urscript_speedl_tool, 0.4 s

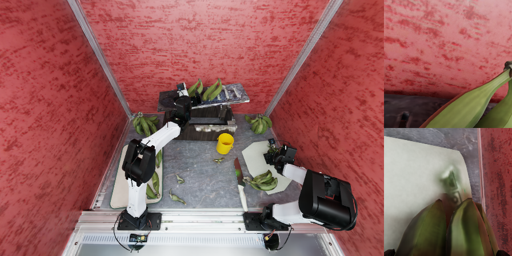R 521 731 392, 37 65 67, 87 -50 1, 72. L -16 455 633, 8 -5 100, 95 -30 -9, 90. Camera 797, 1 77 63, 100 -1 0

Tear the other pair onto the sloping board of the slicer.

speedl(in_tool([-0.016, -0.016, 0.018, -0.01, -0.01, 0.00]), a=5) # right
rq_move(81) # right
speedl(in_tool([0.004, -0.002, 0.002, 0.01, 0.02, 0.02]), a=5) # left
rq_move(0) # left
